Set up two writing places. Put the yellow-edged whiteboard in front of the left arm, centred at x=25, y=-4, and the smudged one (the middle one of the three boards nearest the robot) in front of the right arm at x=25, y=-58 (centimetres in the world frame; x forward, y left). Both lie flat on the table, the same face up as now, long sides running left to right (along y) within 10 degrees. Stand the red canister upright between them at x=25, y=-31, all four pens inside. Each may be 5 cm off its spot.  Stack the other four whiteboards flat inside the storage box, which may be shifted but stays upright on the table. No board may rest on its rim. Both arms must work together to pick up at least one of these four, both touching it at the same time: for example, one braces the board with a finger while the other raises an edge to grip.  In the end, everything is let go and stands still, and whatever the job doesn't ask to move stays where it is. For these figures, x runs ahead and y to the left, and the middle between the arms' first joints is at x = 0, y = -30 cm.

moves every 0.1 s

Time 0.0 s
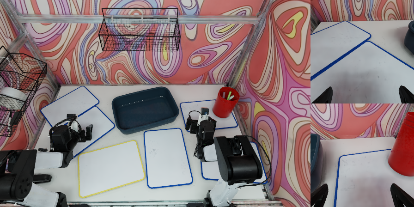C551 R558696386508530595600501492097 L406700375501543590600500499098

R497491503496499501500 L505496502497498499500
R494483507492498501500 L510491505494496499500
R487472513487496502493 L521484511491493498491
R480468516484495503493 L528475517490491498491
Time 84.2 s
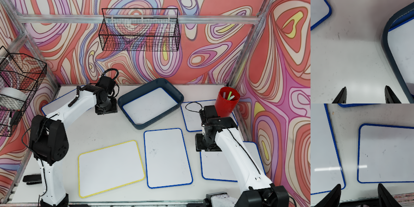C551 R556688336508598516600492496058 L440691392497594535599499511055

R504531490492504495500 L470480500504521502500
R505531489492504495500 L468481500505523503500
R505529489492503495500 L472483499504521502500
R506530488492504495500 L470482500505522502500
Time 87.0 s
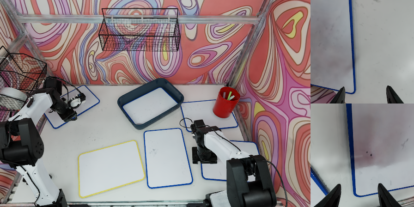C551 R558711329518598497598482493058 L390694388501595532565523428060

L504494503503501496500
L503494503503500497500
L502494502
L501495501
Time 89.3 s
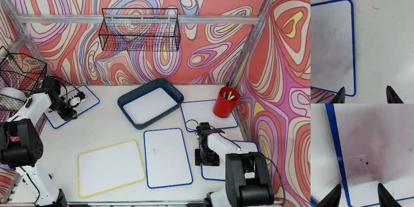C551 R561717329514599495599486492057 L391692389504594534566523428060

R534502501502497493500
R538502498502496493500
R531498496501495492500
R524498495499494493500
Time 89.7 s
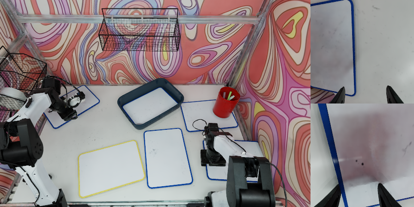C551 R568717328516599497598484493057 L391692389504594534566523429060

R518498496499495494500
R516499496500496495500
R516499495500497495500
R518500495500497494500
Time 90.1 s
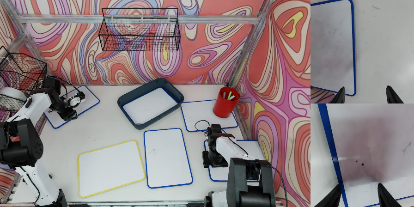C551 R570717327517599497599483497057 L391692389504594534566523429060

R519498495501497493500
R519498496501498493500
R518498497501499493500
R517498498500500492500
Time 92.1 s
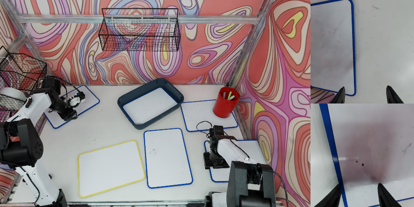C551 R571717326517599499599483501057 L391692389504594534566523429060

R527490498500501471500
R525486496499502466500
R523484494499502462493
R521482493499503462493
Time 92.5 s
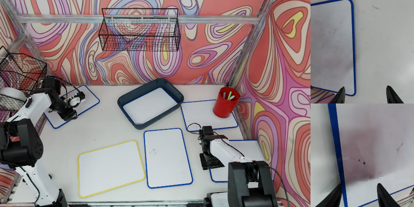C551 R570715326535594500594465505053 L391692389504594534566523429060

R520480492499503461490
R520478492499503461493
R518476492498502461490
R517474492498502461493
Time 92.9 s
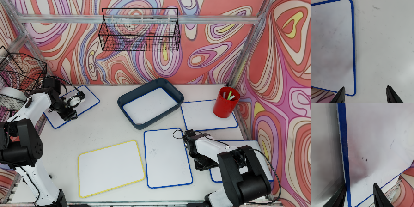C551 R569715326554584499584446505043 L391692389504594534566523429060

R516472493499500462491
R515471495501498463494
R514469497504495465494
R511469500506492468500
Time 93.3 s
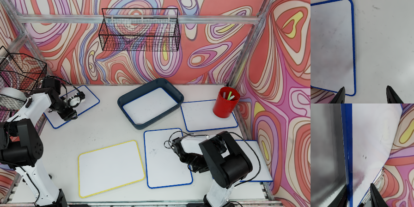C551 R570711324579562500561421507034 L391692389504594534566523429060

R507471504509489472500
R504474506510487475500
R504476505511485479500
R506478504511483482500
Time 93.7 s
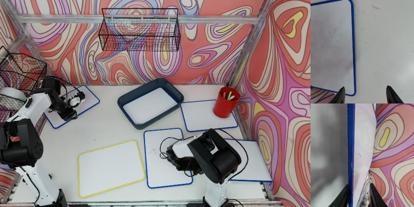C551 R571706326589543516542410506033 L391692389504594534566523429060

R508478504511481486500
R507478506511479489500
R505479508512479492500
R502481511511479493500
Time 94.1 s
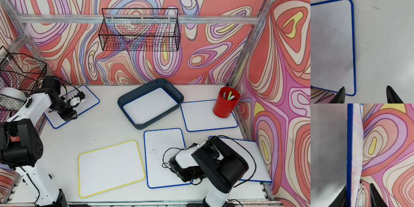C551 R574701325589533533533406504033 L391692389504594534566523429060

R499487511508483494487
R496491510505487495488
R494496510504492497482
R493498509503494498488
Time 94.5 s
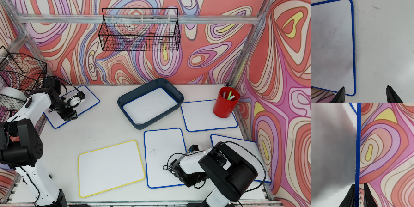C551 R574700327585528545530405502012 L391692389504594534566523429060

R494498507503496499485
R495499506502496498491
R496498504501496497494
R498497503500497497495
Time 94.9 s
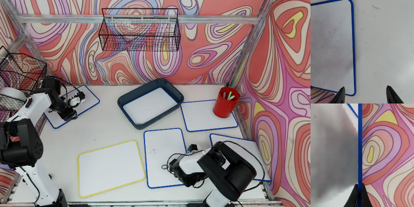C551 R573701328584528547532405501006 L391692389504594534566523429060

R498495503500497497495
R499495503500497496495
R499495502500497496495
R499495502500497496495
R499495502500497496495
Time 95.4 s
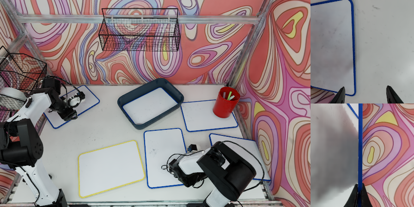C551 R572701328583528548532405501006 L391692389504594534566523429060

R500495502500498497495
R500495502500498497495
R500495502500498497495
R501496501
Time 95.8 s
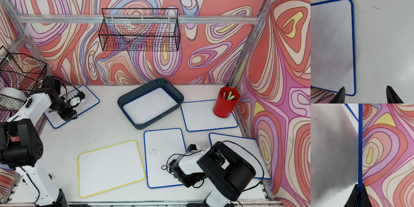C551 R572700328583527549530405501006 L391692389504594534566523429060

R501497500
R500499500
hold
hold
R492491499498497501495
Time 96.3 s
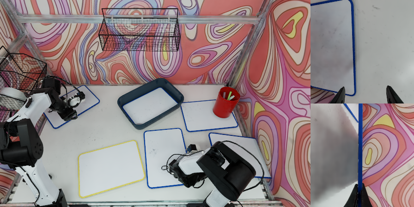C551 R572699328583526550529404502006 L391692389504594534566523429060

R484482499497494501495
R467467501497490503495
R455458502496488505495
R448457503495489505495
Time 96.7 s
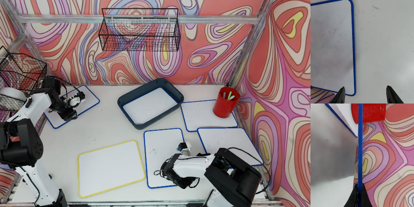C551 R559689332572527564529405508006 L391692389504594534566523429060

R448460503494491503495
R457471504494494501495
R464480506494496500495
R468486507495497500495
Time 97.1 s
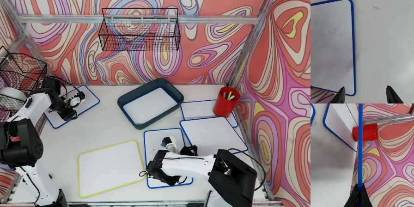C551 R543678335563529572530405512006 L391692389504594534566523429060

R476491505495499500495
R472493508496498500495
R469493511497497500495
R463492515498496500495
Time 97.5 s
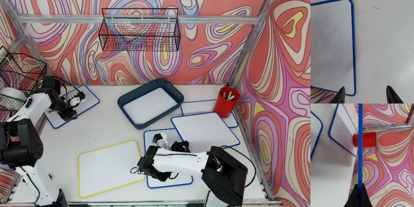C551 R535675338561529574528405515006 L391692389504594534566523429060

R469493513499496501495
R468493515500495500495
R465492518501494499495
R458491523502494500495
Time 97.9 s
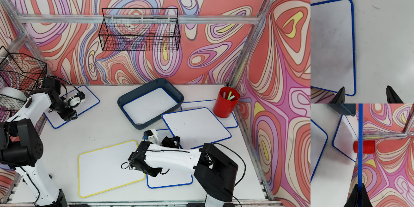C551 R524671344557529577525405518006 L391692389504594534566523429060

R464493519503494501495
R464494520504494501495
R462494522504494500495
R455493527505494501495
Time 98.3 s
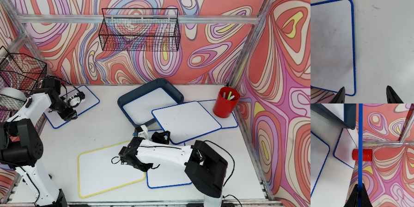C551 R514669349553527580521404518006 L391692389504594534566523429060

R463494523505495502495
R464494524505495502495
R463494526506495501495
R456494531507495501495
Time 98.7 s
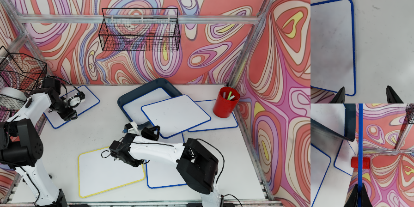C551 R503668355548524584517403518006 L391692389504594534566523429060

R464495527507496502495
R465495528507497502495
R465495531507497502495
R458494536508497503495
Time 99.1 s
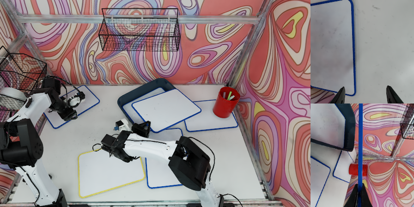C551 R493669362545521587512402517006 L391692389504594534566523429060

R466495530507498504495
R465495531507499505495
R463496533506499505495
R459497538506499505495
